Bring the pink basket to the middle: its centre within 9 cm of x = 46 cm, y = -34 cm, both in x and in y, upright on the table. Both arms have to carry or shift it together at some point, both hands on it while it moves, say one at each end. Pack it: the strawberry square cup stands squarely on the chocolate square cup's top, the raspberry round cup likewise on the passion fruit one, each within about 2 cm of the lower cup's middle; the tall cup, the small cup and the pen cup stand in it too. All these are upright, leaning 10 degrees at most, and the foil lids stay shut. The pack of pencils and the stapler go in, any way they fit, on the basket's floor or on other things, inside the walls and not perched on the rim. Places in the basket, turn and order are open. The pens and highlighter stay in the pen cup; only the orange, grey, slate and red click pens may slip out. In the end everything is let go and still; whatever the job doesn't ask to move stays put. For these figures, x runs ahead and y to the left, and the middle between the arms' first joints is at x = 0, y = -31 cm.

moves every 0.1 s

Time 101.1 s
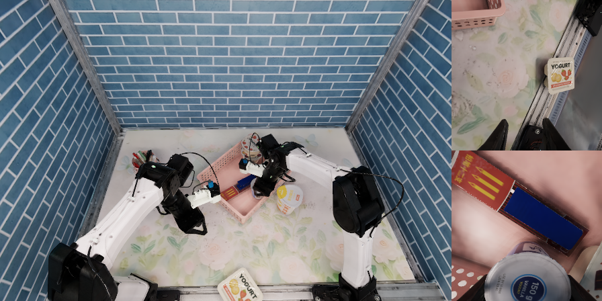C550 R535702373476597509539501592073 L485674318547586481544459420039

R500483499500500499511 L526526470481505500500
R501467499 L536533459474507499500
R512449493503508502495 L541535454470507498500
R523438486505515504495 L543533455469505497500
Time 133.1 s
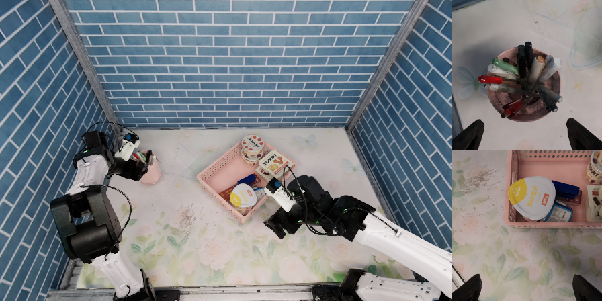C550 R541673333458582539568501573092 L419688383523582553592499462090

L499534502
L500517510
L502506515503499502500
L503502516
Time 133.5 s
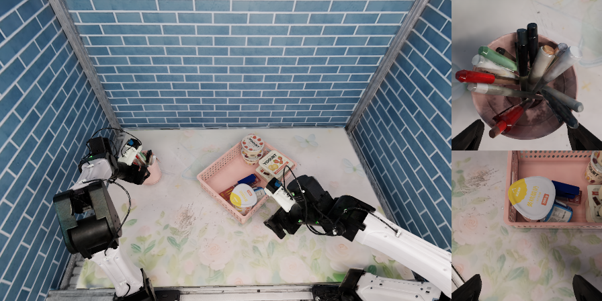C550 R541673333458582539568501573092 L419694384523582552592498462090

L505499516
L503497515
L502497514
L501499512
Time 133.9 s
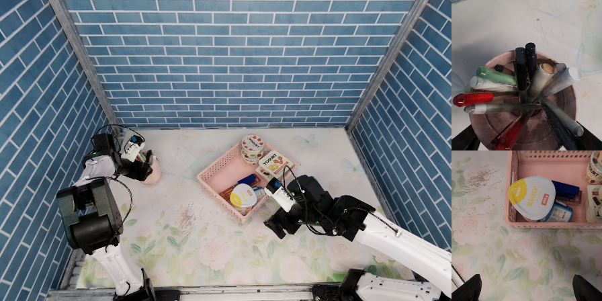C550 R541673333458582539568501573092 L420693388523582553592499462090

L502500512
L502500510
L500500508
L499500505
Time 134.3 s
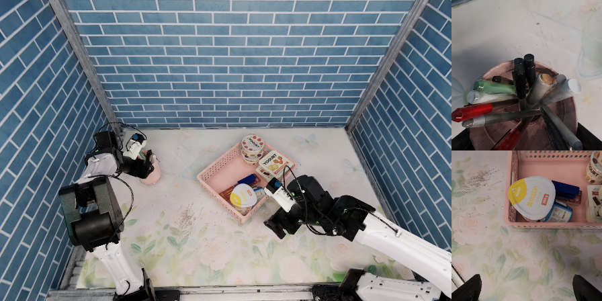C550 R541673333458582539568501573092 L421693390523581553592499462090

L498501504
L498501503
L498500503
L498500503
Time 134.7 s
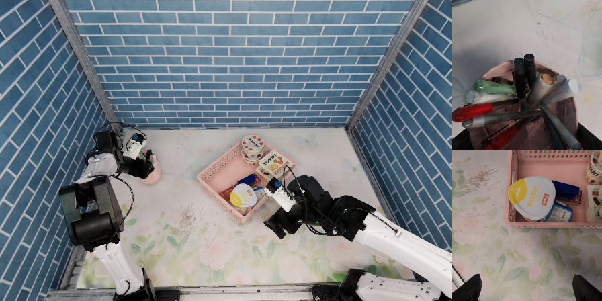C550 R541673333458582539568501573092 L421693390522582553593499462090

L499500503
L499500503
L499500502
hold
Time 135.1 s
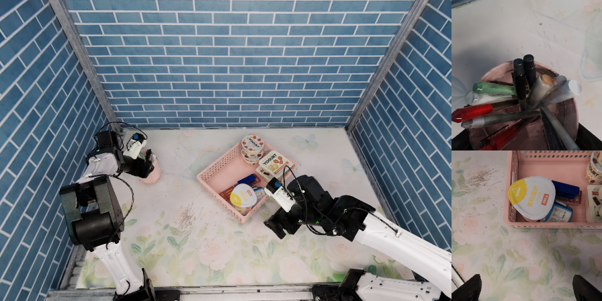C550 R541673333458582539568501573092 L421694391521582554593500463090

hold
hold
hold
hold
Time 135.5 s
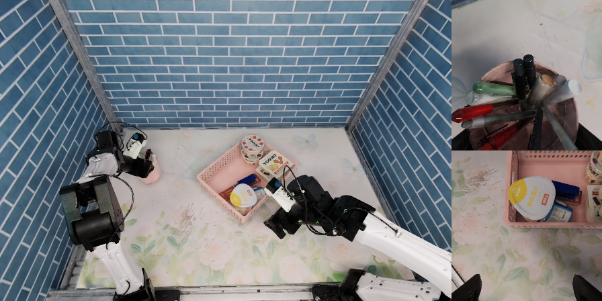C550 R541673333458582539568501573092 L421694391521582554593501463090

hold
hold
L500500499500501500482
L500500500500501500482
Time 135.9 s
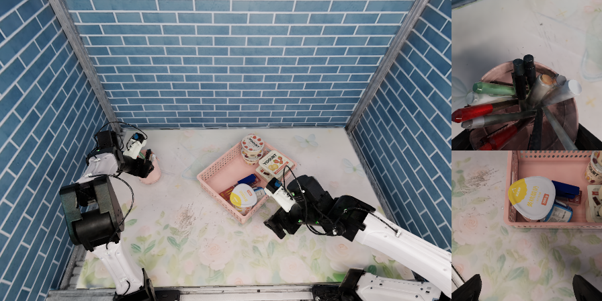C550 R541673333458582539568501573092 L421694391521582554593501463089

L500500500500501500484
L500500499500501499484
L500500499500501499484
L503486499
L506473500
L524458503
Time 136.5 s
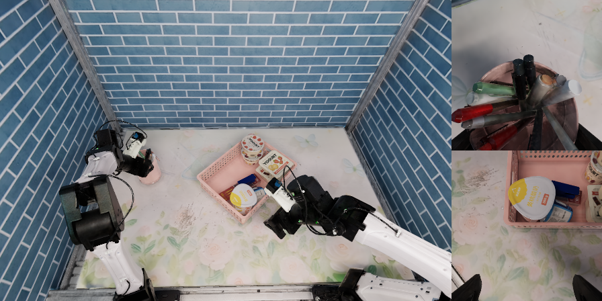C550 R541673333458582539568501573092 L421691391521583552593500463089

L542447508
L561442510
L569438508
L567435506503498499490
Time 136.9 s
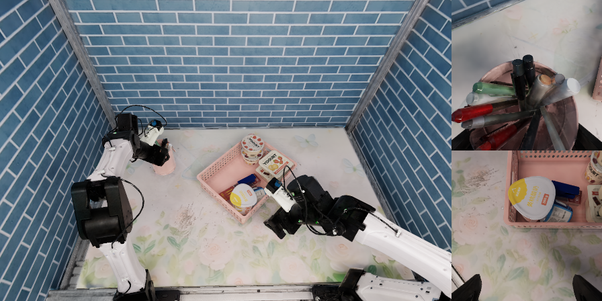C550 R541673333458582539568501573092 L438682396524583550591499458089

L562434505503496499490
L563440502503495499490
L565450499502494498490
L568468494500494498490
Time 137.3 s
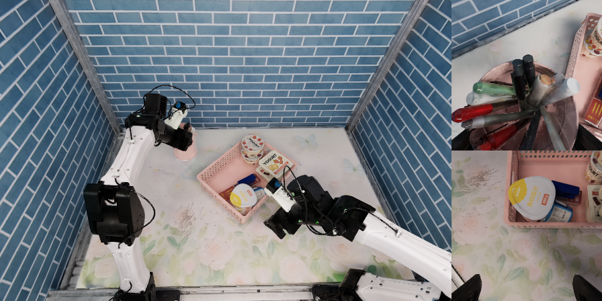C550 R541673333458582539568501573092 L464662399525581553589502455089

L568481492498494499490
L568491491498494499490
L568493491499493499490
L566493490501493499490
